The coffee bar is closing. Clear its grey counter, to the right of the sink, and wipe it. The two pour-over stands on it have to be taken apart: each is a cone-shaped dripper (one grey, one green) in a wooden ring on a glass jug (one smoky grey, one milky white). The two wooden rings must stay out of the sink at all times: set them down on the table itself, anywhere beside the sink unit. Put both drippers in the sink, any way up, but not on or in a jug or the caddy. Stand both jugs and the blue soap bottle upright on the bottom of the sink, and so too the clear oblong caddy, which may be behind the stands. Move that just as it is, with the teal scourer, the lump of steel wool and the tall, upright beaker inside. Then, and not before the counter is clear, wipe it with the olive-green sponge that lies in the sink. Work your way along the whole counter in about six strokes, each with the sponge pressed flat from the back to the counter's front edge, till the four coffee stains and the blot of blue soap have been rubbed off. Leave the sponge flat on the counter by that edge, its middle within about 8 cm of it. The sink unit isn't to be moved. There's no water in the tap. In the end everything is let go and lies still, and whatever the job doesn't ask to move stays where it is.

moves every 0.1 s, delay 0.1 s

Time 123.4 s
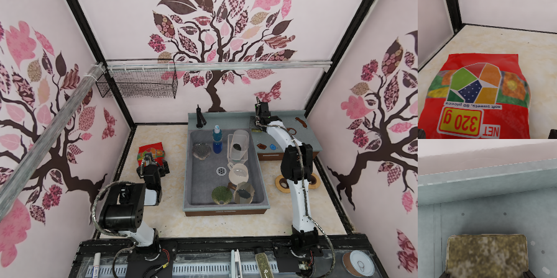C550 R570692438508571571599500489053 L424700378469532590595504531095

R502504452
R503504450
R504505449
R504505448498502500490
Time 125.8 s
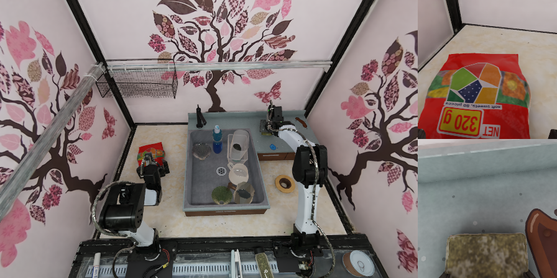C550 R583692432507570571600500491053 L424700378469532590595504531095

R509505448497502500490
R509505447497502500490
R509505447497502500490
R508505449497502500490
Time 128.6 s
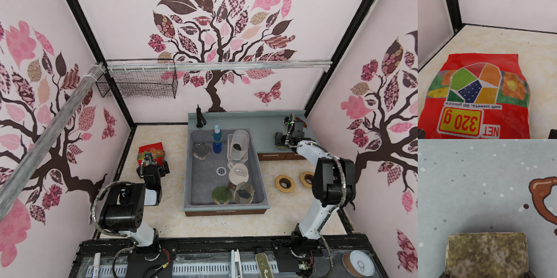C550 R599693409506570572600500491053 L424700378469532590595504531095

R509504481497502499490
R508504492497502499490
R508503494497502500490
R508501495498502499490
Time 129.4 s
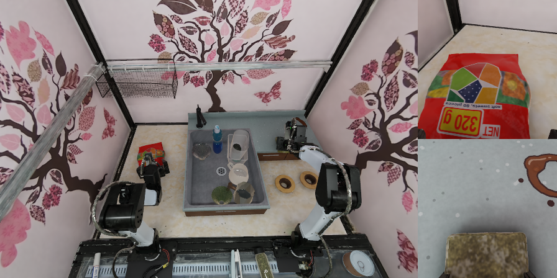C550 R599694405505571571600501491053 L424700378469532590595504531095

R506500497
R505500497
R504500499
R503500499
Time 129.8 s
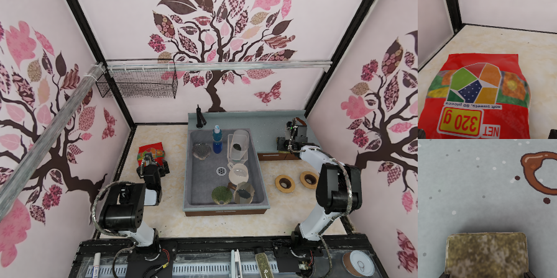C550 R600693404506571570600501491053 L424700378469532590595504531095

R503500500
R503500500
R502500500
R502499501
R502500501
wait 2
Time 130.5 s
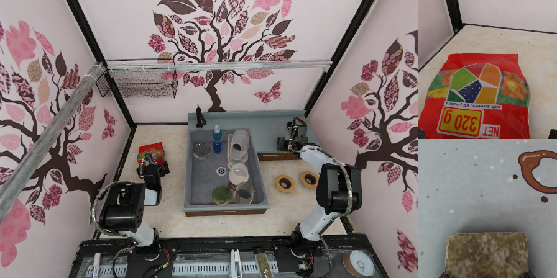C550 R600693404507572569600500490053 L424700378469532590595504531095

hold
R504486509
R507472518
R514470545
R517471571505498501490
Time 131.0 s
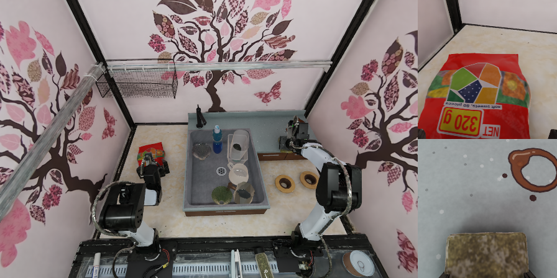C550 R605692405511577563599498486053 L424700378469532590595504531095

R516474592508496502490
R514474598511494502490
R510481593511493502490
R506488586511492502490
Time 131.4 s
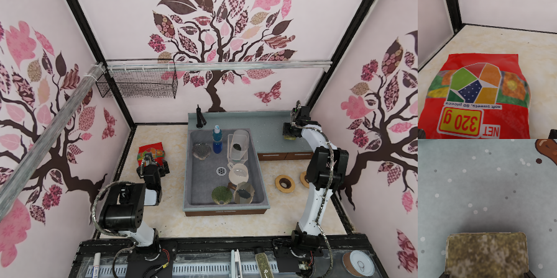C550 R616692432514578562598496482053 L424700378469532590595504531095

R499499565510492503490
R493509548509492503490
R487507513507492503490
R485505493506492503490
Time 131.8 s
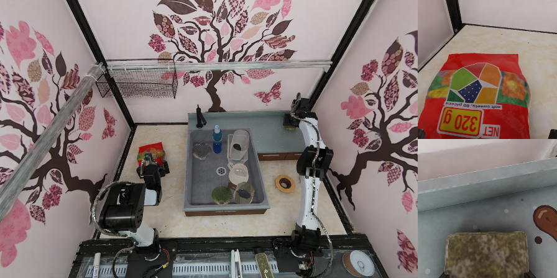C550 R620693446514574565598497483053 L424700378469532590595504531095

R485503474505492503490
R485502464503492503490
R486503461503492503490
R486504459503492503490
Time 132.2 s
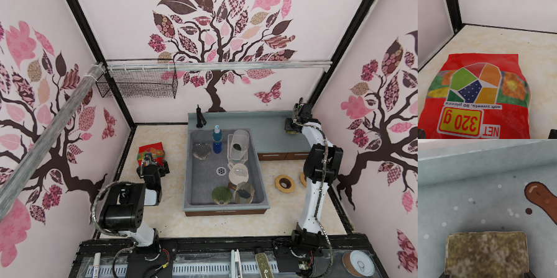C550 R620693434513572568598498483053 L424700378469532590595504531095

R487504458502493502490
R487504457502493502490
R486504457501492502490
R486504456501492503490
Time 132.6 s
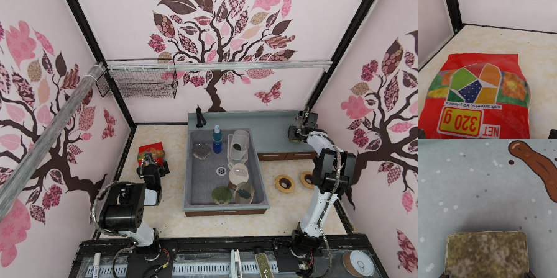C550 R621693419514571569598498482053 L424700378469532590595504531095

R486503458501492502490
R486504461501492502490
R488491484501492502490
R489477506501492503490
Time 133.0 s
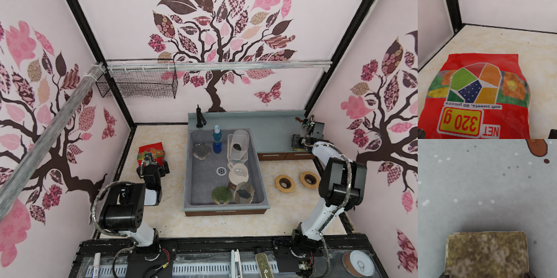C550 R621693405514572568598498483053 L424700378469532590595504531095

R495473539502492503490
R501470567505492502490
R506472590509493501490
R507475596510493501490
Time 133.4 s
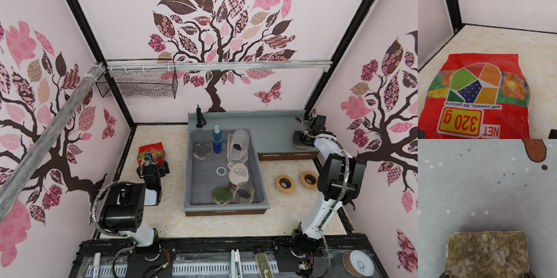C550 R625692417512578561599498483053 L424700378469532590595504531095

R505481589511493501490
R502489581511493501490
R496499561510493501490
R492508546509493502490
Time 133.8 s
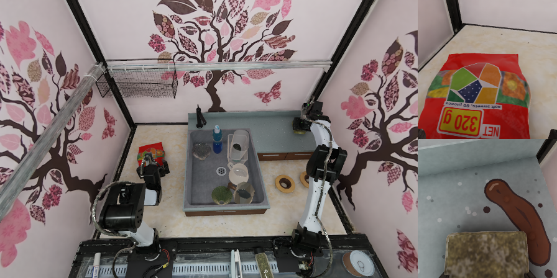C550 R632692441513576564599498483053 L424700378469532590595504531095

R487507512507493502490
R485505489506493502490
R485503470506493502490
R486502458503493502490
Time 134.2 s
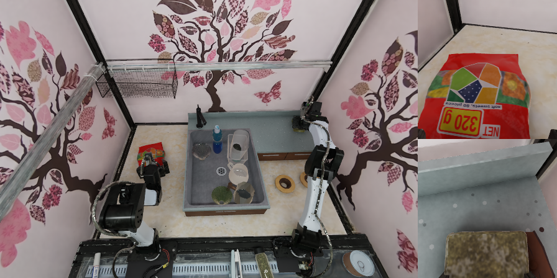C550 R632693438513573567599498483053 L424700378469532590595504531095

R489504456503493502490
R489504454503493502490
R489504453503493502490
R489504452502492502490
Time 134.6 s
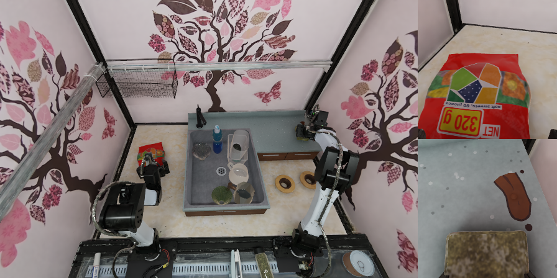C550 R633693421513572568598499483053 L424700378469532590595504531095

R489503455502492502490
R488503457501492502490
R487504473501492502490
R486504488501492502490
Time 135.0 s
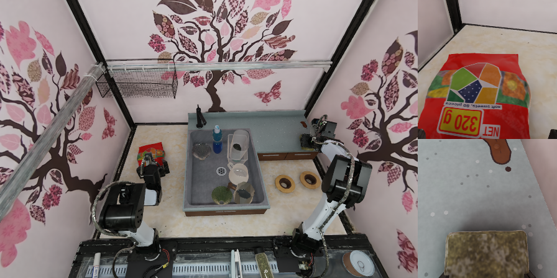C550 R633693405513572568599499483053 L424700378469532590595504531095

R486504501502493502490
R485502503502493502490
R485501504502493502490
R487500504502494501490
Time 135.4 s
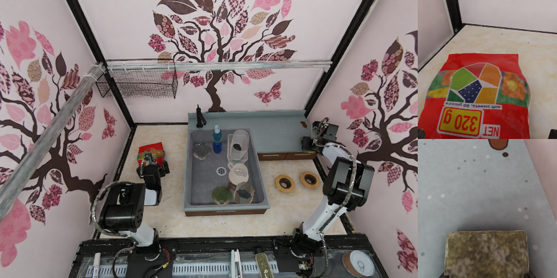C550 R634694404512572568599499484053 L424700378469532590595504531095

R489500503502495501490
R489500503501495502490
R490500503501496502490
R490500503501496502490
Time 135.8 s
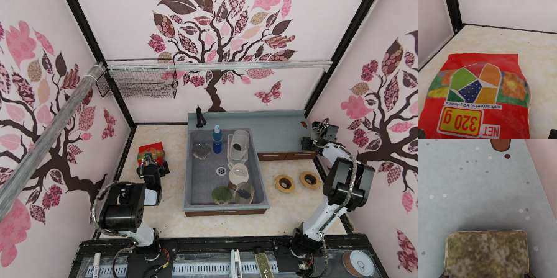C550 R633694404511572569599498486053 L424700378469532590595504531095

R492500502500497502490
R493500502
R495500502
R497500501
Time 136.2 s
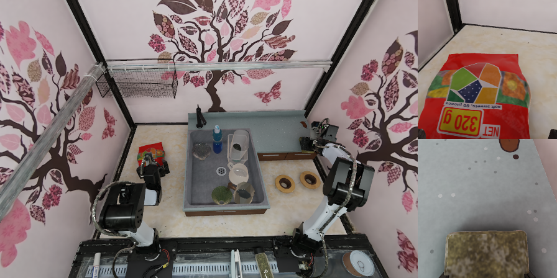C550 R632694404509572569599499488053 L424700378469532590595504531095

R498500501
hold
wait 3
R502487507
R504475514
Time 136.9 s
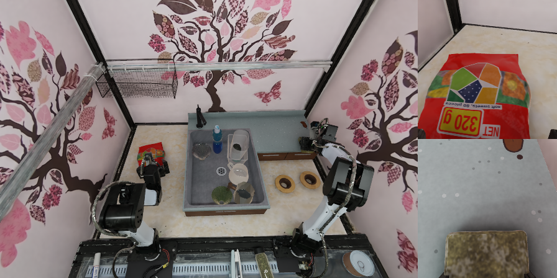C550 R631694405508572569599500489053 L424700378469532590595504531095

R512471536
R524470557504502498490
R536473574507504497490
R541473579508505495490
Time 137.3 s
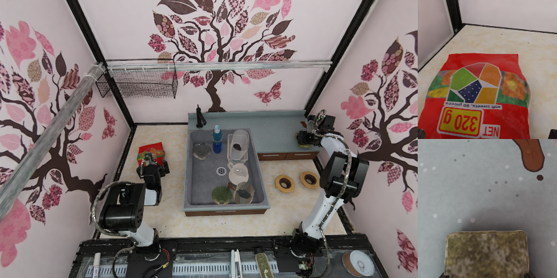C550 R630692418501577564600504493053 L424700378469532590595504531095

R540482572509506495490
R538490563508506495490
R532499544507506495490
R530507532506506495490
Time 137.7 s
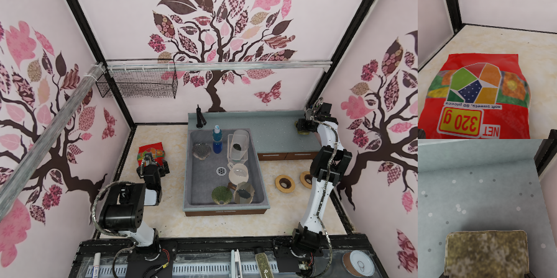C550 R636693440502574567600503494053 L424700378469532590595504531095

R526506502504506496490
R525504484503506496490
R524502467503506496490
R524501457502506497490
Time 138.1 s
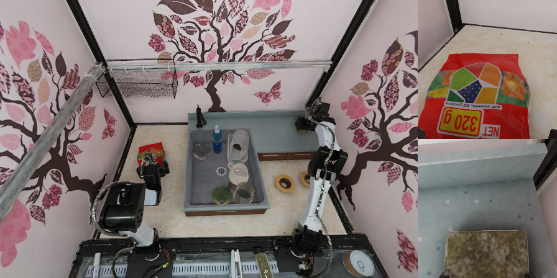C550 R635693439502572570600503495053 L424700378469532590595504531095

R526502452501507497490
R530504451501507497490
R528503451500508496490
R525504449500508496490
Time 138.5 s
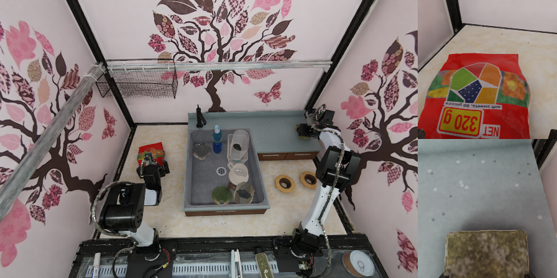C550 R635693425501571571600503496053 L424700378469532590595504531095

R520504452499508496490
R515504456499507496490
R516500470499507497490
R519497482499507497490
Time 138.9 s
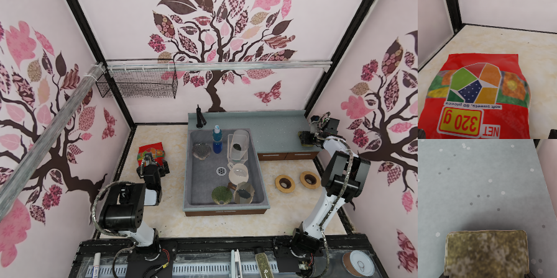C550 R633693412502571570600503495053 L424700378469532590595504531095

R521497490499507497490
R522495492500507497490
R522495493500507497490
R522494493500507496490
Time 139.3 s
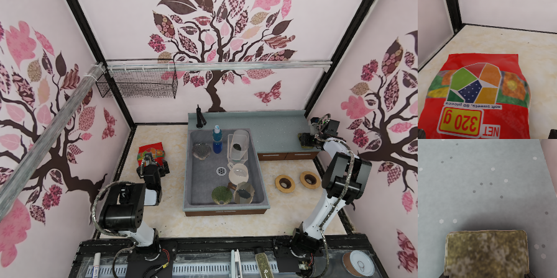C550 R633694411501572569600503495053 L424700378469532590595504531095

R522494493501507496490
R523494493501507496490
R522494494501507496490
R519495494501506497490
R515495497501505497490
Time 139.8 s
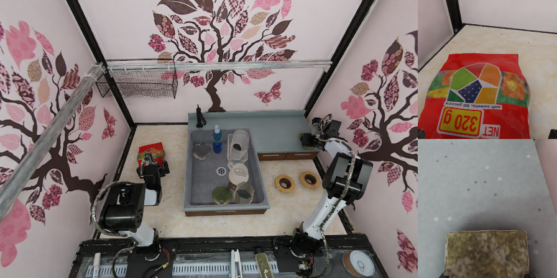C550 R635693410503572569600503493053 L424700378469532590595504531095

R510496499501504497490
R505496502501502498490
R502496503
R501495503
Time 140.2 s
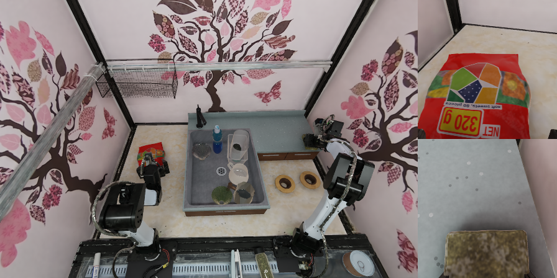C550 R638694409507573568599501489053 L424700378469532590595504531095

R500495504
R499495504
R499495504
R499495504
R499495504
R498495504
R499495504
R499496504502499499532
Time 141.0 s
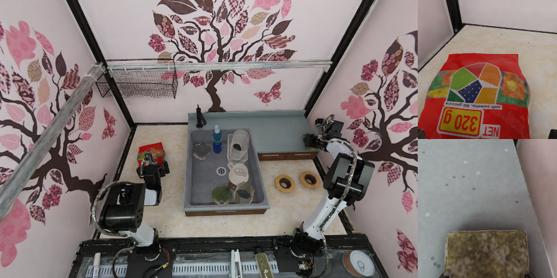C550 R638694409507573568599501489053 L424700378469532590595504531095

R500496503502499499532
R500496503502499499523
R499496504
R498496504
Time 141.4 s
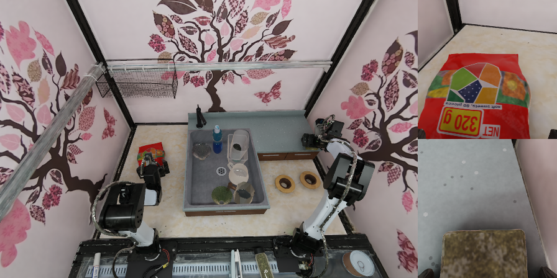C550 R639694409508573568599501488084 L424700378469532590595504531095

R498496504
R499484503
R500473503
R497462501
R494454498
R481447485502497500500
R470439475502495500500
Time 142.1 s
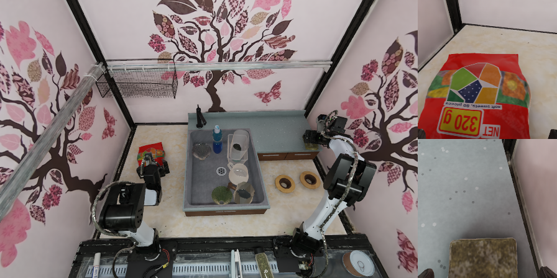C550 R639684409508572569599500488084 L424700378469532590595504531095

R458434467503493500500
R451434464503491500500
R448444461502489501500
R449456458500489502500
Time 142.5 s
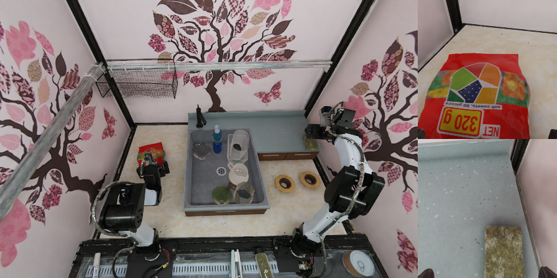C550 R627661400505567574600498494084 L424700378469532590595504531095

R457471463498491503500
R463482469496494503500
R476497480495496502500
R485505488495498502500
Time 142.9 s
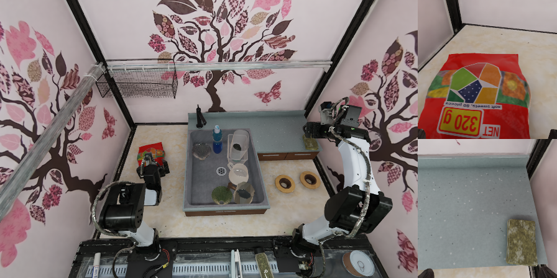C550 R616650391500565576600498501084 L424700378469532590595504531095

R493507493496499502500
R495505495497499501500
R496504496
R496504496
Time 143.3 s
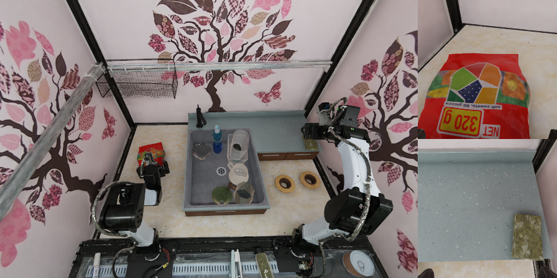C550 R616651390499567574600499502084 L424700378469532590595504531095

R496503497
R496502498
R497501498
hold
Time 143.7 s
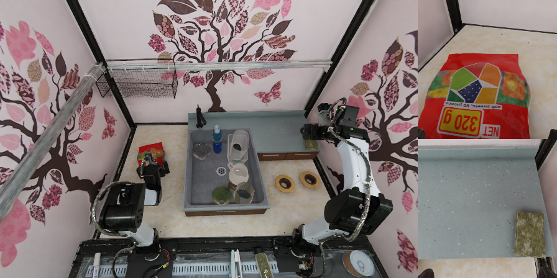C550 R615652389498568573600500502084 L424700378469532590595504531095

hold
hold
hold
hold
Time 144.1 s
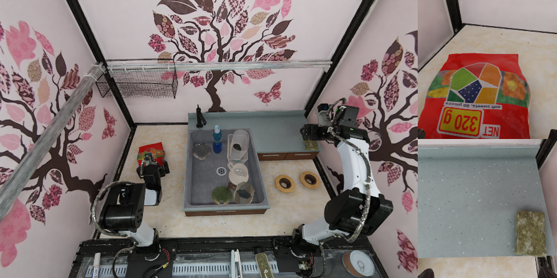C550 R614652389498568573600500502084 L424700378469532590595504531095

hold
hold
hold
hold
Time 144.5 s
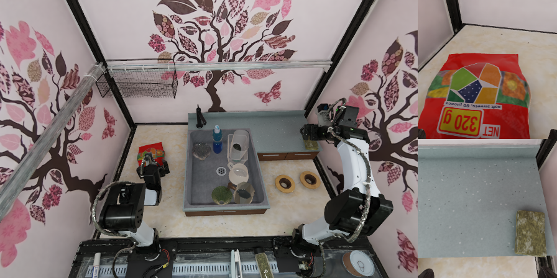C550 R614652389498568573600500502084 L424700378469532590595504531095

hold
hold
hold
hold
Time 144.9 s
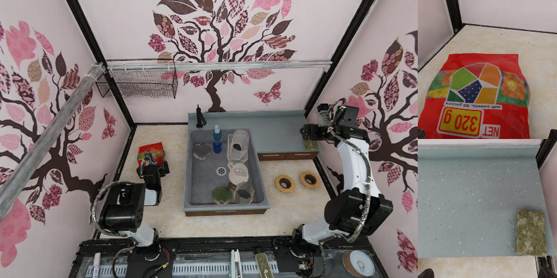C550 R614652389498568573600500502084 L424700378469532590595504531095

hold
hold
hold
hold
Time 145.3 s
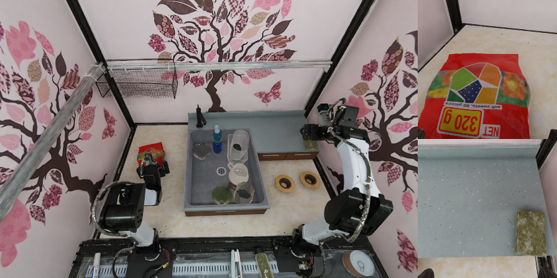C550 R614652389498568573600500502084 L424700378469532590595504531095

done
